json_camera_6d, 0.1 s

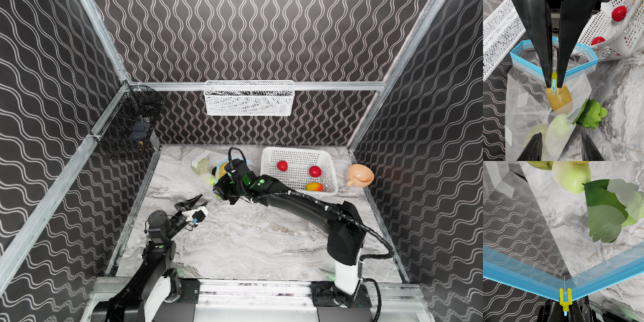R -98 114 780, -70 16 70, 50 81 31, 7. L -154 155 783, 62 -55 56, 50 83 25, 33. Camera 884, -1 -64 -77
{"right": {"position": [-0.098, 0.114, 0.780], "rotation": [0.515, -0.567, 0.643, 0.499, 0.808, 0.313], "gripper": 0.007}, "left": {"position": [-0.154, 0.155, 0.783], "rotation": [0.599, -0.127, -0.791, 0.502, 0.829, 0.248], "gripper": 0.033}}

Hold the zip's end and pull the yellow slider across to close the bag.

{"right": {"position": [-0.098, 0.114, 0.780], "rotation": [0.515, -0.567, 0.643, 0.499, 0.808, 0.313], "gripper": 0.000}, "left": {"position": [-0.151, 0.147, 0.770], "rotation": [0.596, -0.029, -0.802, 0.475, 0.819, 0.323], "gripper": 0.034}}
